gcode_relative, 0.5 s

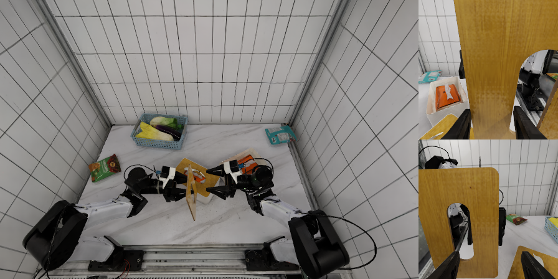R 213 -63 255, 1 100 9, 100 0 -4, 72. L 205 8 231, -1 -100 5, -100 1 0, 44. Camera -131 -63 885, 65 0 -76, 0 -100 0

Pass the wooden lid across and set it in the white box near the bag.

T1 G91 G1 X-0.6 Y0.5 Z0.7 A0.1 B-0.2 C0.1 S70.3
T2 G91 G1 X-0.2 Y0.0 Z0.0 A-0.1 B0.1 C-0.1 S0.0
